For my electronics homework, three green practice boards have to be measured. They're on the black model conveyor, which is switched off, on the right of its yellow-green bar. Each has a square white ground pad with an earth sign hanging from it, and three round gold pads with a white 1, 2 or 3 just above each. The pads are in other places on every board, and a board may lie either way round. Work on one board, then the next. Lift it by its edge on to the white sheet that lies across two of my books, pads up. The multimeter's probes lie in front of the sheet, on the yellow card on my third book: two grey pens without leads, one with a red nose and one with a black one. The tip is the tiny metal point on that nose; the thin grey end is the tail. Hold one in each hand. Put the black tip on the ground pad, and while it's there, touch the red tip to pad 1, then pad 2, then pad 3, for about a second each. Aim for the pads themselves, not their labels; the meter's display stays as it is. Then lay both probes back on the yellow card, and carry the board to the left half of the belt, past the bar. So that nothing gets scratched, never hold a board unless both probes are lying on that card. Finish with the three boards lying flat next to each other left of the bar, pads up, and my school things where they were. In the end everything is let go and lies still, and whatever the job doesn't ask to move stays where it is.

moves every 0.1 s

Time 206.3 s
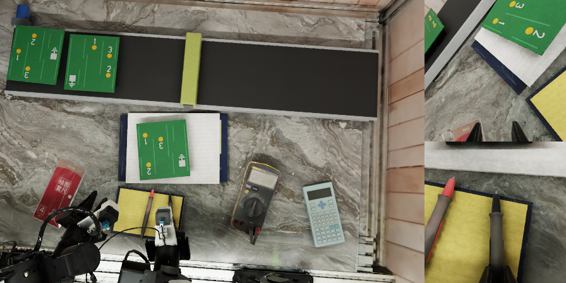C583 R468737224496578563600500507011 L428717244522561576562551441026

R496495504504500499490 L505490508510512504500
R497495503504500499516 L505490507510512504500
R497495503504500499516 L507490506510513504500
R497495503504500499513 L509490505509513504500
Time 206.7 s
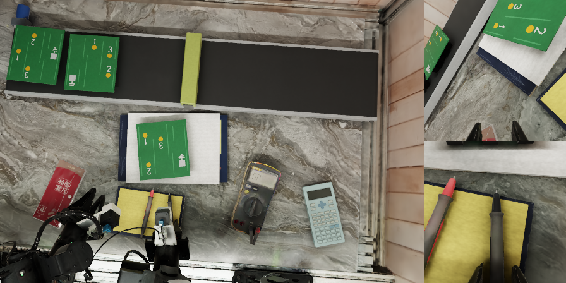C583 R468737225496577563600499507026 L426717246525556579550562440026

R497495504504500499500 L509491504509514504500
R495488504504500502500 L510490504509514503500
R494482504503500505500 L509490504509514503500
R497474504503500508500 L510490504509515503500
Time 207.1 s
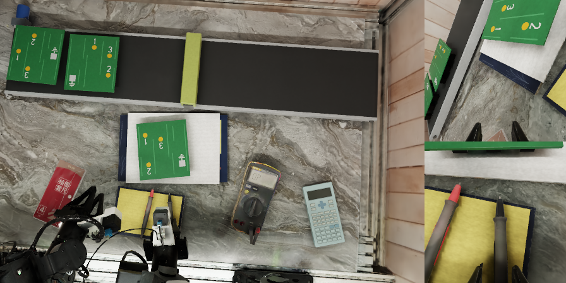C583 R467736225496576565600500507026 L426717246528554579538570439026

R499465505503500511500 L511489504509515503500
R513463509502500509509 L512489503509515502500
R528468512502500504509 L513489503509515502500
R531484510500500499505 L512489502507512499500
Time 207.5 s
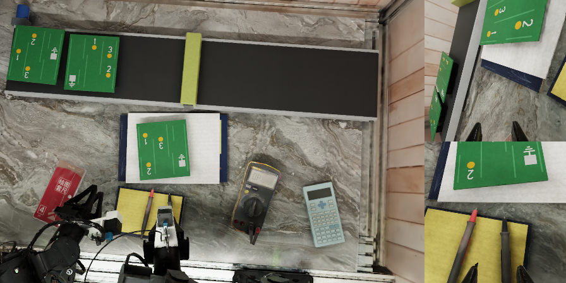C583 R468722228486572568599514506034 L426718247533552579523577440026

R537493509499499494510 L516490502507512499500
R540496508498498492510 L520491501508512499500
R546495509497498492506 L522492501508512499500
R547492509496497493511 L527495501509513500500
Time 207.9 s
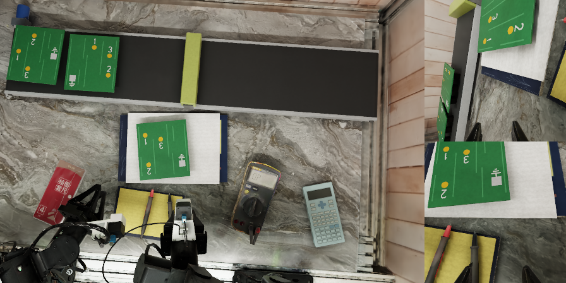C583 R479718233490571570599511503046 L428719248536550579512581443026

R546494507496496493511 L532495500509514499500
R544497505495495492506 L536494499510514498500
R541499503494494492511 L538492499510514497505
R536500503494493492510 L537488500511513495505
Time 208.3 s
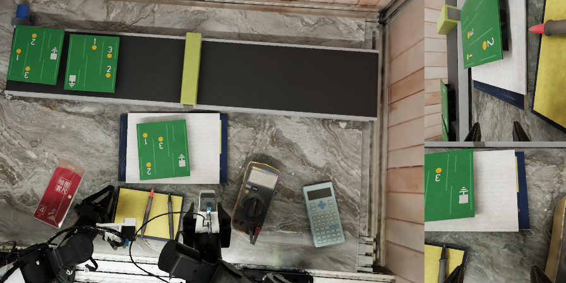C583 R493713238494572570600507501061 L435725247539552576496583445029

R530502501494493493506 L534485502510511493500
R525504498494493494500 L531483502509509492500
R516506496494493495500 L526481501507508491500
R513507496495493496505 L524481501507507491500
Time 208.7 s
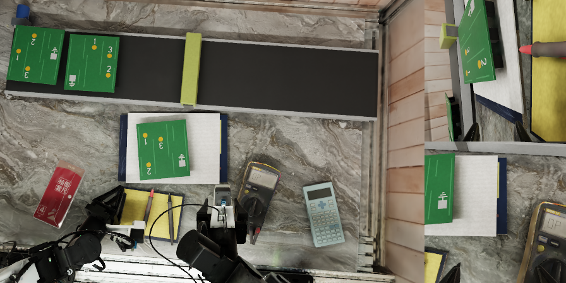C583 R501711239497573568600502502065 L440726247543549576490586450030

R510507496495494497505 L523481501506506492500
R510506497496495499500 L522484500505506493500
R508505497496495499500 L521484501504506492500
R507505497496495500500 L521482502504505492500
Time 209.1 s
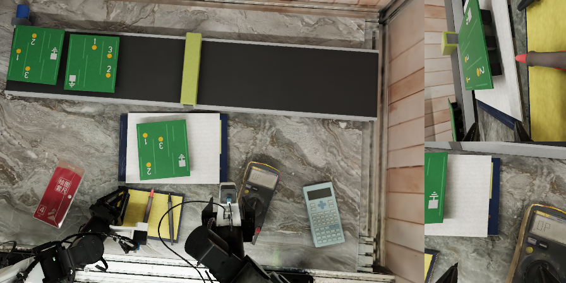C583 R504710240498574567600500503068 L442728246545548575486587452030

R506506497496495500500 L521482502504505491500
R506505497497496500500 L522482502504505492500
R504505496497496500500 L522481502504505491500
R501506495497496501500 L521479502503504490500
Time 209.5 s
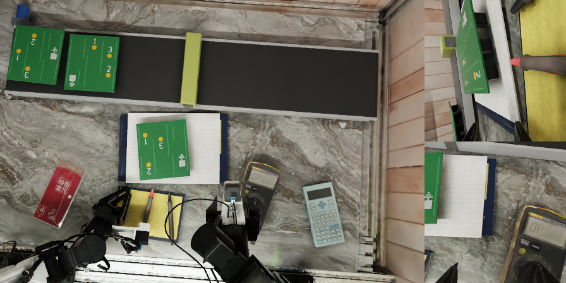C583 R506710241499574567600498504068 L443729246545549575483587454030

R500507495497496501500 L519478502503504489500
R499507495497496501500 L519479502503503490500
R499507495497497501500 L518479502503503490500
R499507496497497502500 L517480502502503490500
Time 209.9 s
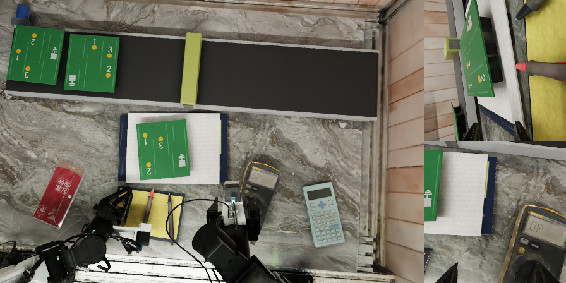C583 R507710240498575566600498505068 L445727246547546575485588455030

R499506497498498502500 L514483502502503491500
R498503498 L510488501501502494500
R497500499 L505492500501501496500
R497499501 L503496500
